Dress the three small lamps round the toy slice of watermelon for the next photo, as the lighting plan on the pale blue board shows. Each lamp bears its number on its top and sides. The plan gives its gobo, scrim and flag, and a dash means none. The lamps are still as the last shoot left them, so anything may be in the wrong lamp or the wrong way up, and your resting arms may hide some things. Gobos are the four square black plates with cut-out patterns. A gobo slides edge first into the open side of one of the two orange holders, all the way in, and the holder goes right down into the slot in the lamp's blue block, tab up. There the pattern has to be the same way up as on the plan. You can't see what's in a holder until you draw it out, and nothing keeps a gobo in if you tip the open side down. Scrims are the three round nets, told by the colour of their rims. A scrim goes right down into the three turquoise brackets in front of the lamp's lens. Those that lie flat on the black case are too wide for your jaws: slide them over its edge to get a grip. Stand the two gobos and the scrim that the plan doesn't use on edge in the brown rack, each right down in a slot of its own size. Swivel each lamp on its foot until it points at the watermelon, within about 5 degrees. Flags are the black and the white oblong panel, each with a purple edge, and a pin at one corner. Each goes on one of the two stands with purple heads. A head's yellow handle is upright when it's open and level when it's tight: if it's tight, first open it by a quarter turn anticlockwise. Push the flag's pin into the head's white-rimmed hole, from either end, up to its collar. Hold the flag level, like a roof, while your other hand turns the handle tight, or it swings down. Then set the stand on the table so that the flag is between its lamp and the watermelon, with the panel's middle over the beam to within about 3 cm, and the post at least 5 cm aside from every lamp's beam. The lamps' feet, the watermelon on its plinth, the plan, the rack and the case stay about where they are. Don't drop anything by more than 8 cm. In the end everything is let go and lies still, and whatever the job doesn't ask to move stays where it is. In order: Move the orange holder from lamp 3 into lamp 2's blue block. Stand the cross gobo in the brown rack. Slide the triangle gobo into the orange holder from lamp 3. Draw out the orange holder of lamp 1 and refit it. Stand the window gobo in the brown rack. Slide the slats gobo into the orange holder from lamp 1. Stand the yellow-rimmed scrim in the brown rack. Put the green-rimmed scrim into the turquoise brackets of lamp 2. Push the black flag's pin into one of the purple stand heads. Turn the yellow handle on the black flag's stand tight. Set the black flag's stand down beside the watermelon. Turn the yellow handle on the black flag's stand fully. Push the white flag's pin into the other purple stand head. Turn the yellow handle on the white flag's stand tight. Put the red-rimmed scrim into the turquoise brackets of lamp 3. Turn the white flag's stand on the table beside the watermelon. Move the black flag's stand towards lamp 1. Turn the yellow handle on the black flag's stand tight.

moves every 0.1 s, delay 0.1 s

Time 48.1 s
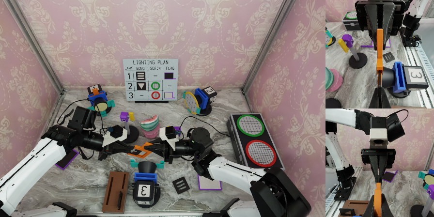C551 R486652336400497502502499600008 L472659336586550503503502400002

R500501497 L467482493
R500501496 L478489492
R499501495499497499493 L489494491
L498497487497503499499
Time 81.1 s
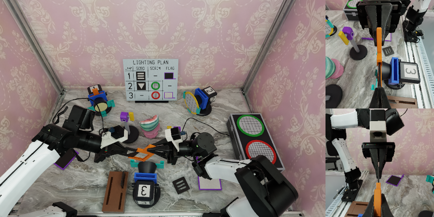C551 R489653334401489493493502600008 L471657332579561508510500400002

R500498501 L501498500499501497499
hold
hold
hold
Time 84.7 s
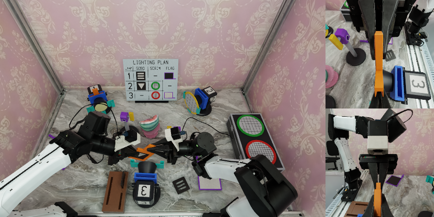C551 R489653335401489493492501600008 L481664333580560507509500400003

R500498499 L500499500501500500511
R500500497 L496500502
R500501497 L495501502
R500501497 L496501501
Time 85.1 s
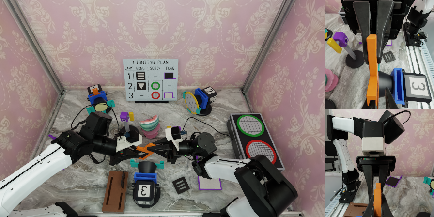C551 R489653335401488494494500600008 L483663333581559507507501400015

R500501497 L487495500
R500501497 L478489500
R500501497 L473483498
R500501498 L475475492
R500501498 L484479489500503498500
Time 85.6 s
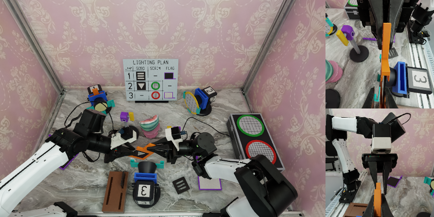C551 R489653335401488494494500600008 L476662335579561510512501401015

R500501498 L492487488500504499500
L498494488499504499500
L499494491499503499500
L500493493499503498500
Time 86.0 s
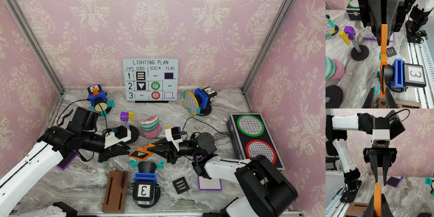C551 R489652334401488493493500600008 L473660334579561510511501401015

L500493493500503498500
L501493495
L500495497
L500496499
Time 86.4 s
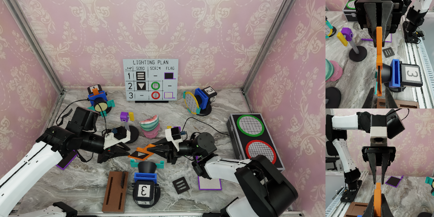C551 R489653334401488493493500600008 L473658332580560508509500400015

hold
hold
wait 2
R500497511500503499493 L495499510499498500500
R500495522499506499493 L489498519498497500500
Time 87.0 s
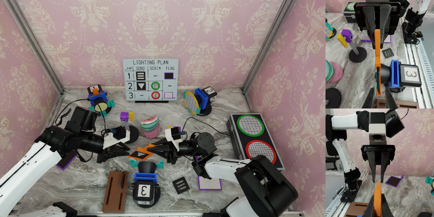C551 R489653334401488493493501600008 L473657332580559507509501400015

R500491535499509499493 L485496531497495500500
R500489543499511498493 L484499536497496501500
R501491550498513497493 L485500536497496501500
R502496552496514496493 L484500535498497500500
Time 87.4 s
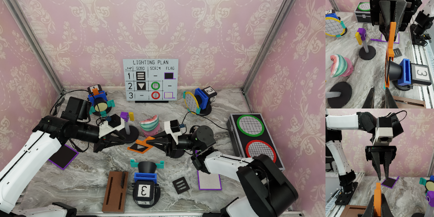C551 R488648341401489497497500600008 L468654343580559513516500401015

R503501553495514495493 L483500534499497500500
R505502554495515495493 L482500535499497500500
R504504542496512496493 L488502523
R507503541496512496493 L487503522499498500506
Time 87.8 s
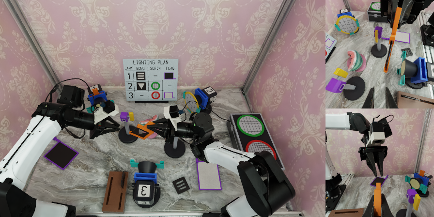C551 R488645355401492509509503600008 L461653356579559519522502403015

R509503543496512495493 L485504524500498501506
R511499551497514495493 L479503533500496501500
R509501541498511496493 L485505525
R511504540497511496493 L484509524499498501500
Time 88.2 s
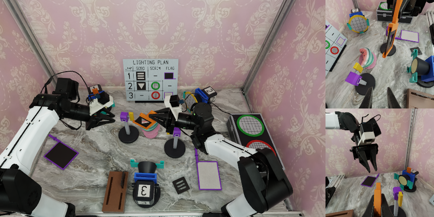C551 R490643366402495519519504598008 L455651366577559525527505404020

R513505542496511495493 L482509524499498501500
R516501549497514495493 L476508532500497501500
R514501539498511496493 L482510524
R515503537498511495493 L482513521498498501506
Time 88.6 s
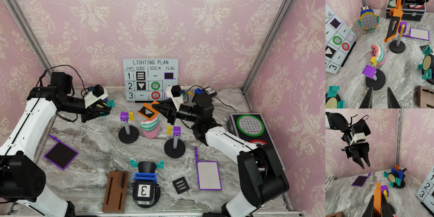C551 R493641377404499529529506596008 L448652375575559530531508405020

R518505539497511494493 L480514521498498501506
R522503547497513494493 L474514528499497501500
R518504538497511495493 L479515521498498501500
R520507536497511495493 L480519519497498501500
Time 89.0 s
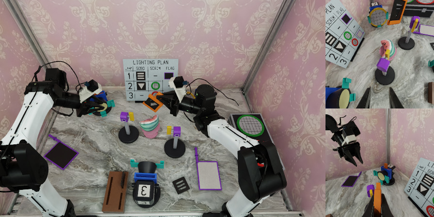C551 R497640387408504538538507592008 L440653383573560534535510407025

R522508536496511494493 L479520518497499501500
R527505543497513494493 L473522524497498501500
R523504535498510495493 L478521518496498501500
R524507533498510494493 L479524515496498500500
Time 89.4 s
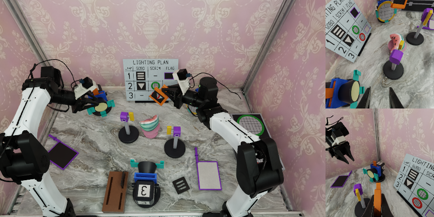C551 R503640396412509547548508587008 L432657391570561537538512408025

R526509533497510493493 L478526513496499500500
R531508538496512493493 L472528518496498501500
R526507531497510494493 L478526514495498500500
R527509529497510494493 L479530511494499500507
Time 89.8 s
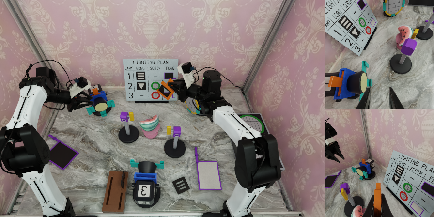C551 R509640405418515556557508582008 L423662396568562539541512409025

R530511529496510493493 L479532509494499500507
R536510534496511493493 L474536512494499500500
R530509528498509494493 L479532507494499499500
R531512526497509494493 L480535505493499499500
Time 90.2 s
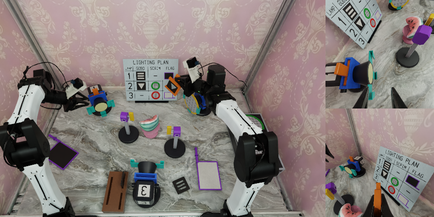C551 R518641413425522563565507575008 L416669401567563539542511410032

R532514525496509493493 L481536503492499498500
R538513529496510492493 L478541505492499498500
R532510524497508494493 L482536502492499498500
R534514522497508494493 L488535499492500498500
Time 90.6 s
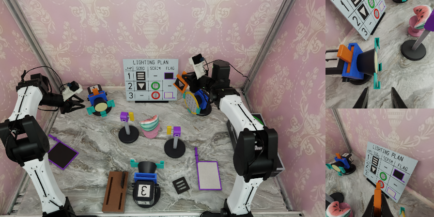C551 R526643420433528568572506569008 L408677403566564539544508411032

R535517521496508493493 L493531498493500498500
R539517524495509492493 L492532499493500497500
R544520524495510492493 L494528498493500497500
R542520521495510492493 L496522498494500498500
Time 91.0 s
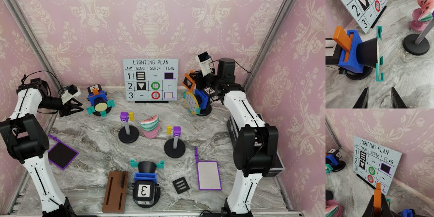C551 R536646426441535572578505562008 L404683404567565537545505411032

R536521516496508493493 L501515496495500498500
R530519515496506494493 L504510496496501498500
R523514512498504496493 L504510496496501498500
R519512511499503496493 L504510496496500498500
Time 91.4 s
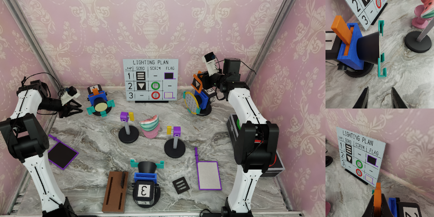C551 R545651430449543575583503555008 L403686404567565537545504411032

R516512509499502497493 L503510496496500498500
R515511509500502497493 L503510496496500498500
R515511509500502498493 L503509496496500498500
R515510509 L503507497496500498500
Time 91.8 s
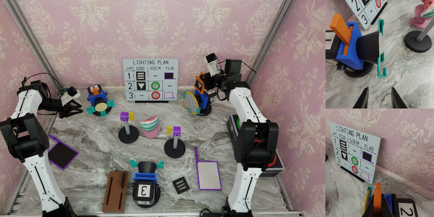C551 R548654430452545575585502553008 L403687404567565536545503411032

R514511509500502498493 L501504498
R514512509
R512511509
R511508508 L501497501
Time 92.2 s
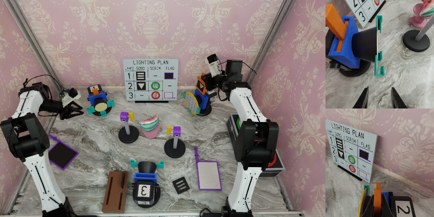C551 R550656431453547575585502552008 L403689403568565534545499411032

R510506507 L500497501
R508505507 L500497501
R507505506 L500497501
R507504506 L500497501
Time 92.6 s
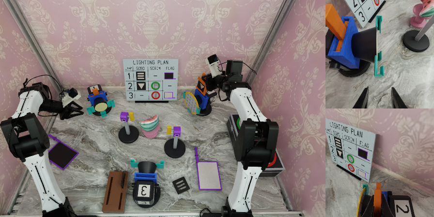C551 R551656432454547575586502552008 L403689403568565534545499411032

R507503506 L499498501
R504500505 L499498501
R501496503 L500498501
R498493502 L500498501
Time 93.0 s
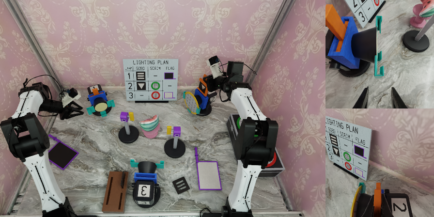C551 R553659433455548575586501551008 L404689403568565534545499411032

R498494501 L500498501
R498496500 L499498501
R498498500 L499498501
R498499499 L500498501
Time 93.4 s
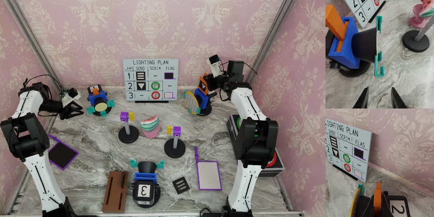C551 R553658433455547576586500551008 L403688403568565534545499411032

R498500499
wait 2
R500502499498501500493
R501503499497501500493
R502505498495502500493
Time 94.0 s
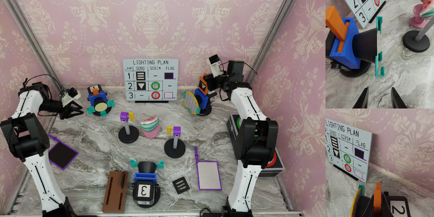C551 R553657433454546576586500551008 L403688403568565534545500411032

R502507498494502500493
R502510498494502500493
R503512498494502499493
R503512499495502499493
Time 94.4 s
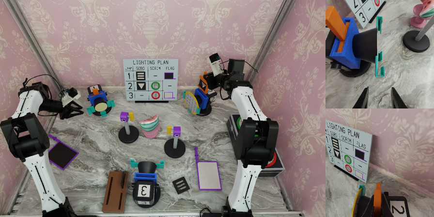C551 R553656433454547576586501551008 L403688403568565534545500411032

R503511499495502499493
R503509499496502499493
R503508499497502499493
R502505500
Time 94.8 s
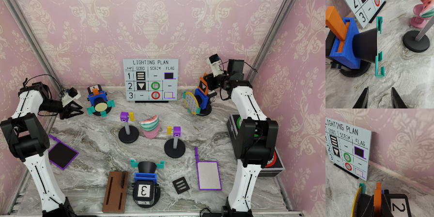C551 R553658433455549575586502550008 L403688403568565534545500411032

R501503500
R500502500
hold
hold
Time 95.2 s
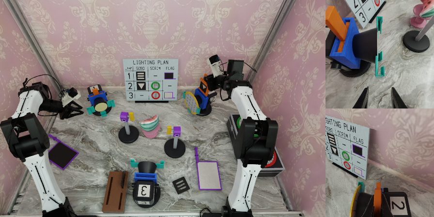C551 R554659433457551575587502549008 L403688403568565534545500411032

hold
R498502500
R496505500500499501493
R495506500
R496506500
R496506500
R496506500
R496506499
R496506499
R496504499
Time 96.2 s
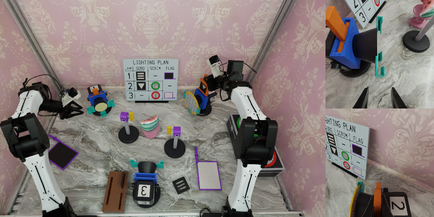C551 R554660433457551575587502549008 L403688403568565534545500411032

R497500500
R498499500
hold
hold
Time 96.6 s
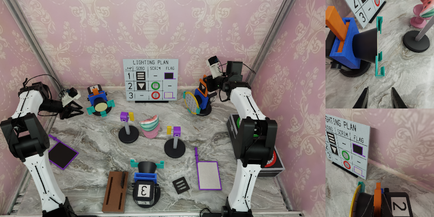C551 R553660433456550575587502550008 L403688403568565534545500411032

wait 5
R501502500
R503505500
R505507500
R505506500
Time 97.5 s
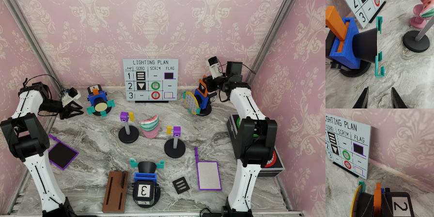C551 R553661433456550574586503550008 L403688403568565534545499411032

R505504500
R504504500
R505504499
R505504499
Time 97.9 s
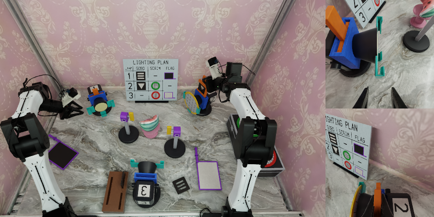C551 R552661433455549574586502551008 L403688403568565534545499411032

R503504499
R503504499
R503504499
R503504499
R502504499
R502504499
R502504499
R502504499
R502504499
R502503499
R502503499
R503502498
R504501498498502499493
R504501497
R505501496
R504502496
R504503496
R503505496
R501506497
R500509498
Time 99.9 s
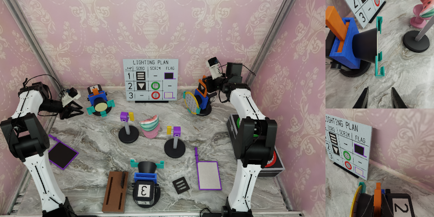C551 R552661433454549575586502551008 L403688403568565534545500411032

R499511499497501500493
R499511499
R499511499
R499510499
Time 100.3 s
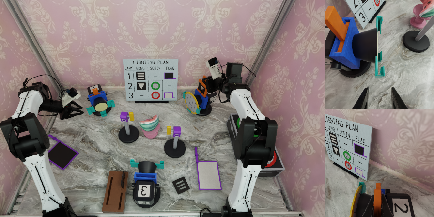C551 R552661433454548575586502551008 L403688403568565534545500411032

R499510499
R499510499
R499511499
R499510499
R499510499
R500510499
R499511499
R499510499
R499510499
R500510499
R500505499498500500493
R501499500499500500493
R499492500498500500493
R497486500497501500493
R498486500
R497486501
R497486502
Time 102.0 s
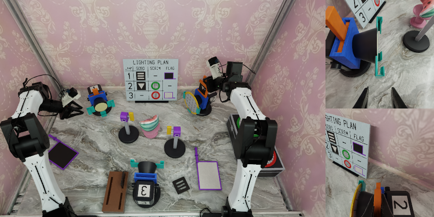C551 R553661432456551574587503549008 L403688403568565534545500411032

R496486502
R496486503
R497487503
R498487503504499500493
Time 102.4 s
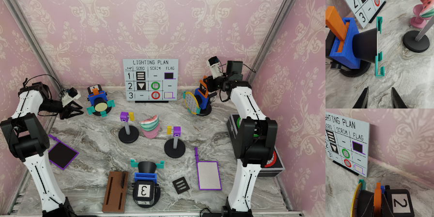C551 R554661432457553573587504549008 L403688403568565534545500411032

R498487503504499500493
R498487503504499500493
R498487503504499500493
R498490503504499500493
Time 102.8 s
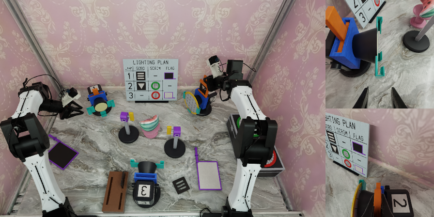C551 R554660432457553573587504549008 L403688403568565534545500411032

R498494502503499500493
R498495501
R498495501
R498496501
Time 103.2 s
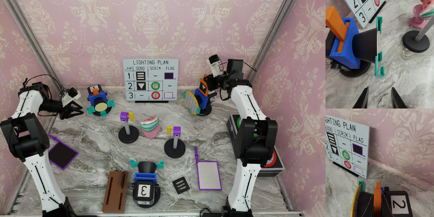C551 R554659433457552574587503549008 L403688403568565534545500411032

R498497500
R498498499
R498499499
R499500499
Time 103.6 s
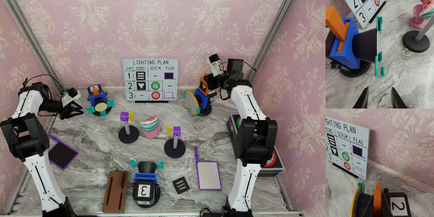C551 R554658433457551574587502549008 L403688403568565534545500411032

R499500498
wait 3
R500502498
R501504498
R501504498
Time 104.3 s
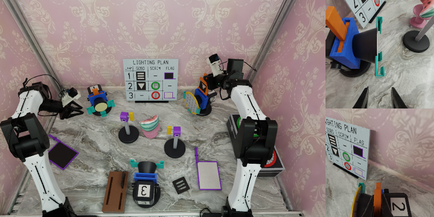C551 R553658433456551574587503549008 L403688403568565534545500411032

R501502498
R501498499
R501497499
R501497499
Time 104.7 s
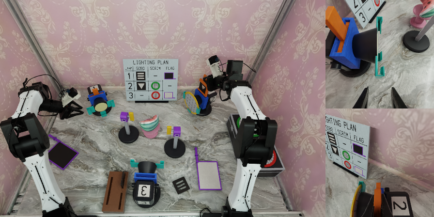C551 R553660433456551574587503550008 L403688403568565534545500411032

R501497499
R501497499
R501497499
R501496499
R501496499
R501496499
R501496499
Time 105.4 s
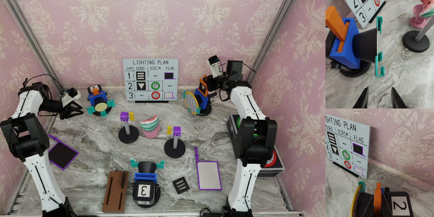C551 R553660433456551574587503550008 L403688403568565534545500411032

R501497500
hold
hold
hold
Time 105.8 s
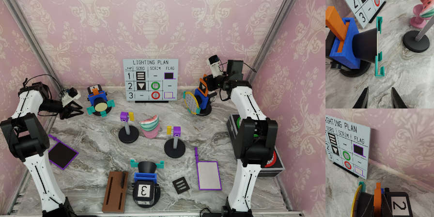C551 R553659433456551574587503550008 L403688403568565534545500411032

R500503500
R499505500
R499505500
R499503501
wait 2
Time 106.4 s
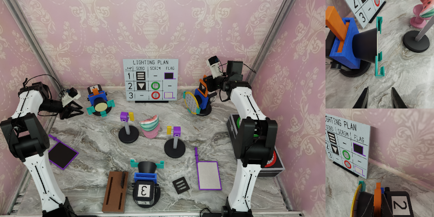C551 R553660433456551574587503550008 L403688403568565534545500411032

R500503501
R501506501
R502509501
R502508500
R501505501
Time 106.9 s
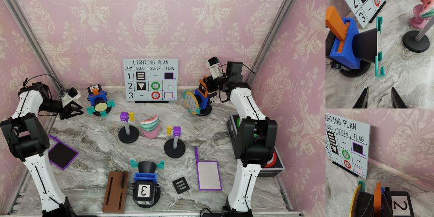C551 R553661433456551574587502550008 L403688403568565534545500411032

R501504500
R500504500
R501504500
R500504500
R501504500
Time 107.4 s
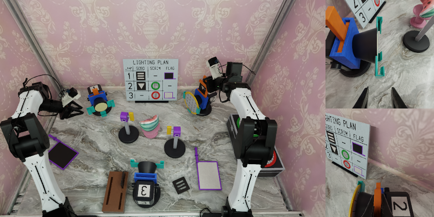C551 R553662433456550574587502550008 L403688403568565534545500411032

R500504499
R500503499
R500503499
R500503499
